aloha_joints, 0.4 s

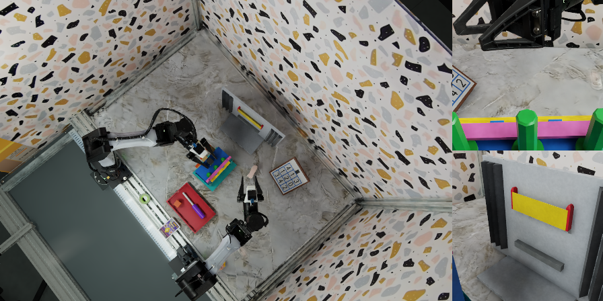R joints 1 91 47 35 -50 -6, 415 -167 235, 62 78 -9, 78 -62 0, 47. L joints -26 99 64 12 56 18, 343 -11 232, 11 -97 -21, -99 -11 0, 47. Camera 289 -169 1508, 10 12 -99, 76 -65 0
[-0.448, 1.726, 1.117, 0.212, 0.986, 0.317, 0.51, 0.025, 1.585, 0.823, 0.609, -0.872, -0.099, 0.50]

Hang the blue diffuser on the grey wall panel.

[-0.449, 1.726, 1.119, 0.220, 0.978, 0.310, 0.51, 0.025, 1.585, 0.823, 0.609, -0.872, -0.099, 0.51]
